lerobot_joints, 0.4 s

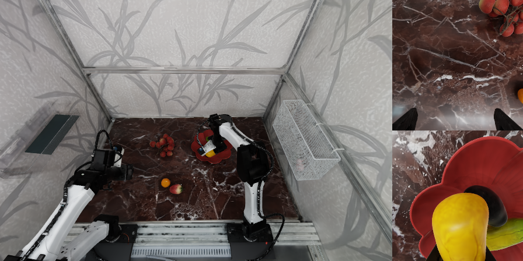R joints 18 119 98 -64 0 -101, 399 -174 93, 9 3 -100, 87 48 9, 35. L joints -7 51 44 -50 -4 -6, 237 283 168, 56 0 -83, -1 -100 -1, 84. Camera -128 -59 888, 65 -1 -76, 0 -100 1
{"right_j1.pos": 18.0, "right_j2.pos": 118.8, "right_j3.pos": 98.2, "right_j4.pos": -64.2, "right_j5.pos": 0.0, "right_j6.pos": -100.6, "right_grip.pos": 37, "left_j1.pos": -7.2, "left_j2.pos": 50.9, "left_j3.pos": 44.3, "left_j4.pos": -49.7, "left_j5.pos": -4.3, "left_j6.pos": -5.8, "left_grip.pos": 89}

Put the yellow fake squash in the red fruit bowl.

{"right_j1.pos": 12.9, "right_j2.pos": 117.3, "right_j3.pos": 89.3, "right_j4.pos": -53.5, "right_j5.pos": -2.5, "right_j6.pos": -108.4, "right_grip.pos": 32, "left_j1.pos": -7.2, "left_j2.pos": 50.9, "left_j3.pos": 44.3, "left_j4.pos": -49.7, "left_j5.pos": -4.3, "left_j6.pos": -5.8, "left_grip.pos": 90}
